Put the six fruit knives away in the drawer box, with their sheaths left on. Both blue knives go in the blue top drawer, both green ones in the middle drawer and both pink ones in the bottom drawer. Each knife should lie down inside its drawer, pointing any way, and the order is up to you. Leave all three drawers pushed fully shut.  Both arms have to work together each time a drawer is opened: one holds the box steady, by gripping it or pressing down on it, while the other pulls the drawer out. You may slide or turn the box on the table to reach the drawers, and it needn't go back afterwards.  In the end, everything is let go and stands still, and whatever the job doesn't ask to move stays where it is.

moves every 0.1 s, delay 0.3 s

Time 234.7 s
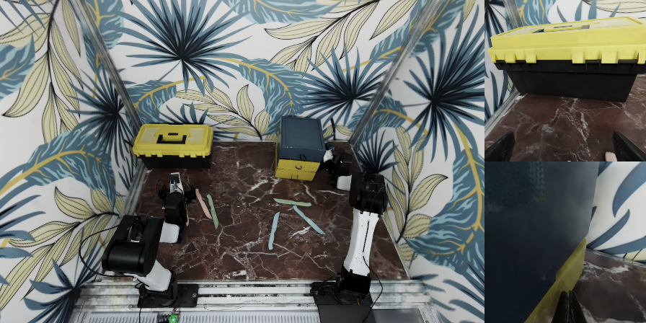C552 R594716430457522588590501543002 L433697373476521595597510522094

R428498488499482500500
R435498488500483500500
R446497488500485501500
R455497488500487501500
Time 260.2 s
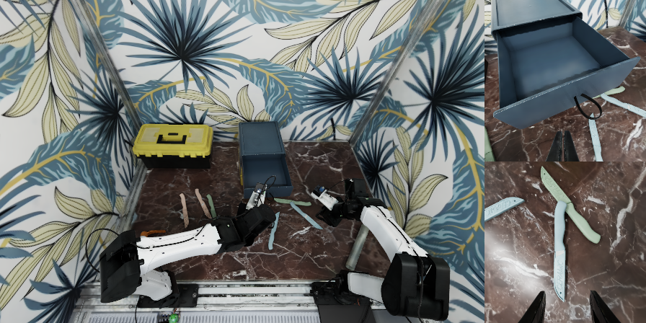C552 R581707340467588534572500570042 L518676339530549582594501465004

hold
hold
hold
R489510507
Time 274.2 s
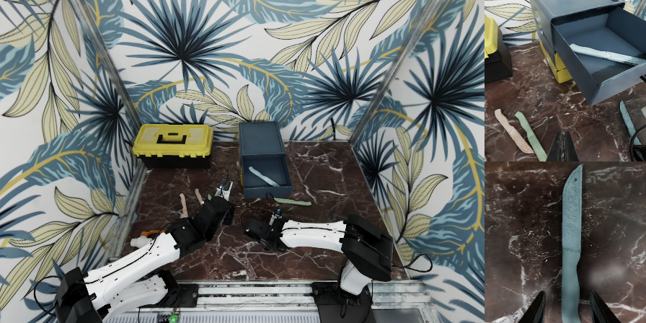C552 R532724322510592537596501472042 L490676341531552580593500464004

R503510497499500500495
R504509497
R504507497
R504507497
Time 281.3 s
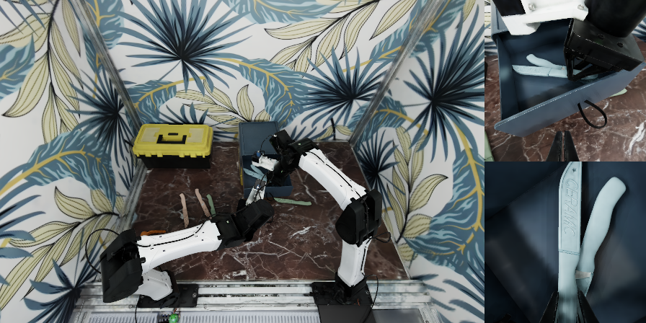C552 R530686365470594515549502587017 L517675342530550581594501465004

R504495502502501500511 L500503500
R505487502502501500509 L500502500
R505479501
R505465501 L499501508
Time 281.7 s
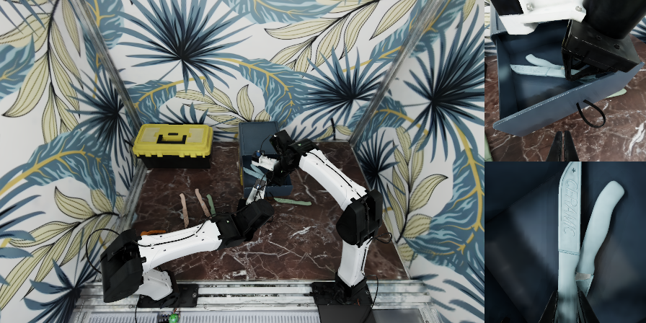C552 R530686365469594516549501587027 L518676342530550581594501465004

R503454501 L498501517
R503453499 L497501535
R505460496496500497500 L499498547
R513472496494505499516 L501496557
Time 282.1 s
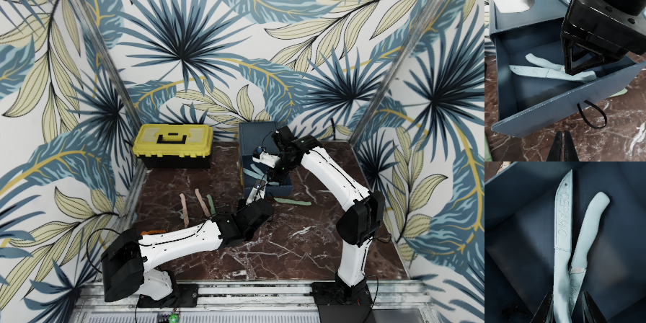C552 R530675367467592520550499587027 L517677344529550581594502465004

R520479496494510502516 L501496562501503499500
R525487496494516505510 L502496562502504499500
R521485501497520509500 L502496559502504499500
R515485502501521513500 L503496551502504499500
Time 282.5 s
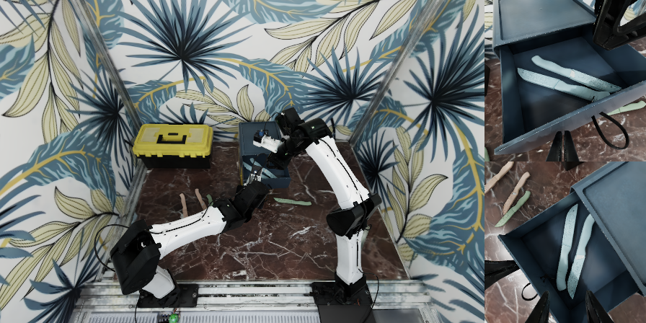C552 R531661369465591524552498585042 L515678362527552581595501468004

R510483505506523515500 L504496545501504499500
R505488509510523517500 L504496534501504499500
R500492514513524518500 L505496526501504499500
R497499517515524518500 L504497514501503499500
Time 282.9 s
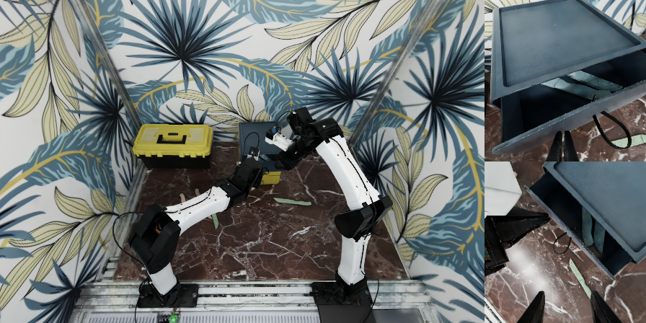C552 R539662368465590526568506573043 L514678381527551581595501468004

R495501520518524518500 L505497508
R493502521521524516500 L503497505
R490502520523523516500 L502496505
R487501520525523515500 L501496505
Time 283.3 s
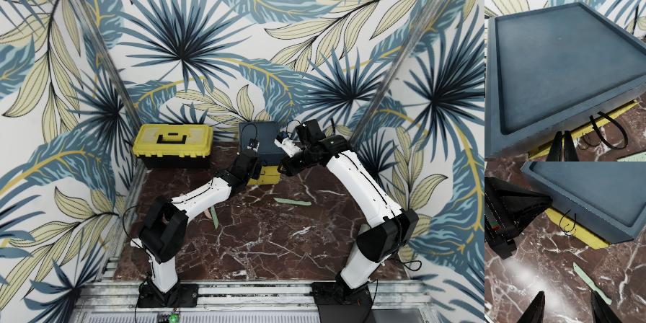C552 R541668367462584539582511557043 L514678387529551581594501465004

R488501521526523514500 L501496505
R488501522527523513500 L499494502
R488500522528523512500 L498492498
R488498521528523510500 L494487488
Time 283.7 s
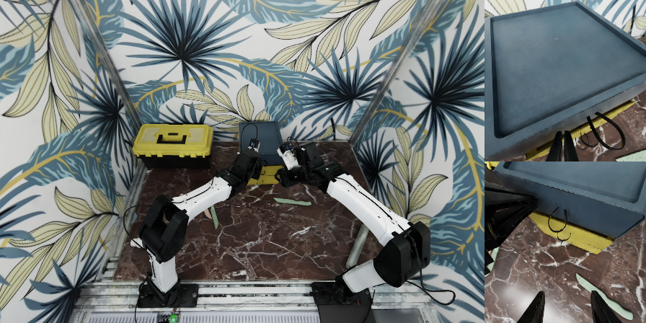C552 R538678366464574556590511543043 L515678387530552580593501464004

R488495520528523509500 L490482479
R487492521527522508500 L490471477499502501515
R487496520525521506500 L491461480496503502515
R487499518522520503500 L496459495492506503516
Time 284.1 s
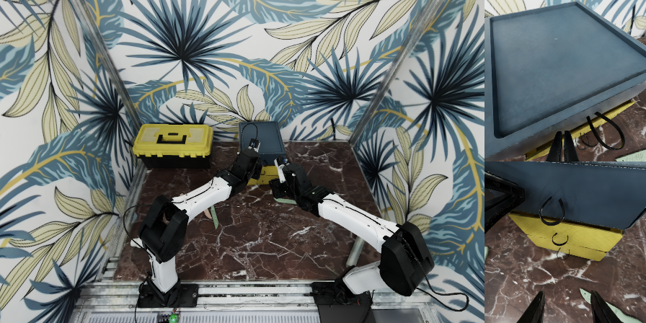C552 R534688366472561574595508530043 L514678386530552580593501464004

R487499516519518501500 L499461506489509505509
R488494515517516500500 L499475520487511506505
R490491514515514499500 L497500529483511509500
R494486512512511501500 L499523529481512511500
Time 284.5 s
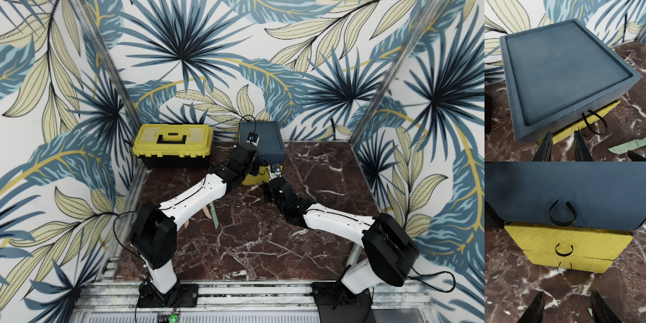C552 R528693369483548586598502518043 L514660386534551579592499461026

R496481511510509503500 L501530525482512510500
R498480510508507504500 L502526508486510508500
R497482508507505504500 L501518495490507505500
R497486507505504503500 L501512487492505504500
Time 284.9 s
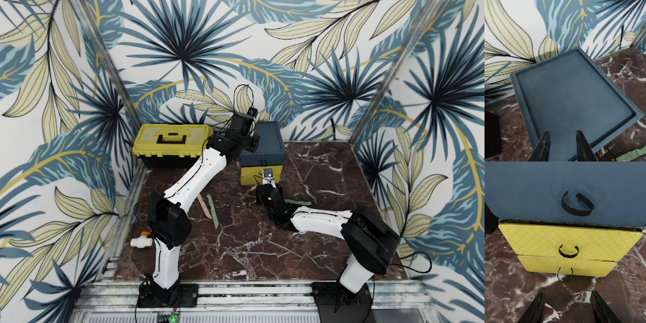C552 R526696370491542590599497511043 L513656401536560572589500455026

R496487506505503503500 L502505489495504502500
R496490505504503503500 L503502492497503501500
R498494503503502502500 L503504494498502501500
R499498501 L502504495
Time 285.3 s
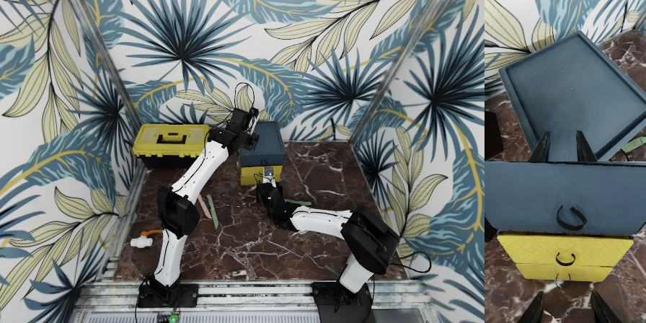C552 R526693372493538592600498508043 L512659401537566566587501451026

L501503497
L500503498
L500502499
L500502499
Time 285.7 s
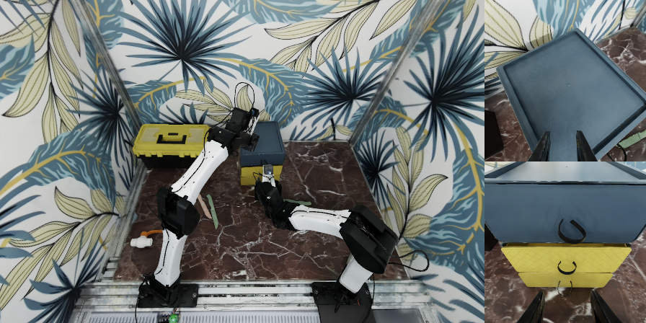C552 R525691373495536593600500506043 L512660400537567564586500450026

hold
hold
hold
L500498500
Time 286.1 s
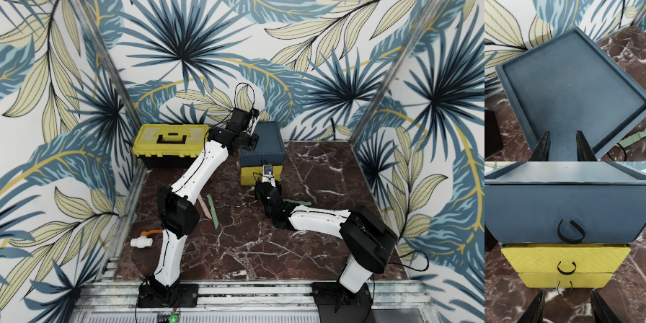C552 R525691373495536593600500506043 L512661400537568564586500450026

L500497500
L500497500
L500497500
L500497500
R499508512 L500500500500505499500
R498516525 L500502500500510499500
R499520533 L500506499500514499500
R501519535499500500500 L499507500501516498500
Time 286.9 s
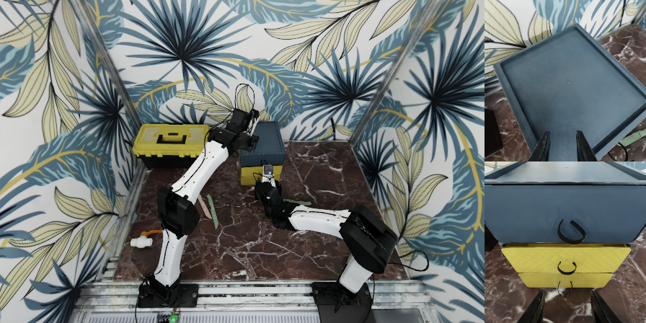C552 R525691373495536593600500506043 L512662400537568563586500449026

R500509527 L498507501502512498500
R497502520 L499504501503508498500
R499499512501498501495 L502496500505505497500
R499500507501498500495 L502494500505503497500
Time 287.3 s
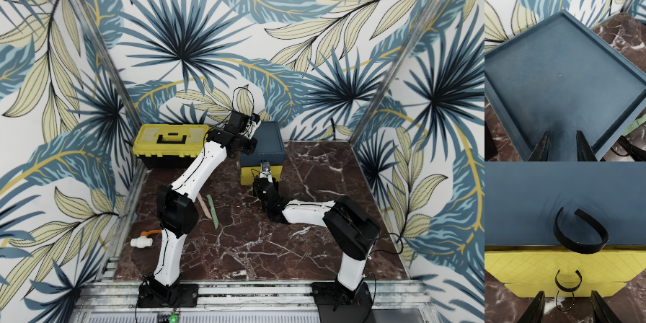C552 R525699383497538592600499504043 L512669399544571555579498438026

R501500505501499499494 L501496501503502497500
R501500504 L501498501502501498500
R502500504 L499500500
R503500503 L498502499
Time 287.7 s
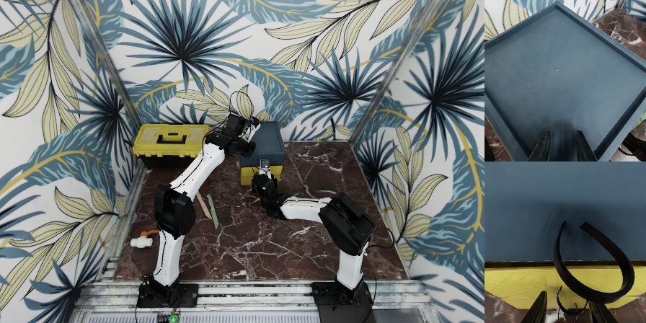C552 R524699385495537593600500505038 L513670399547569555577499436026

R503500503 L497504497
R501500502 L496506496
L496505496
L496505497
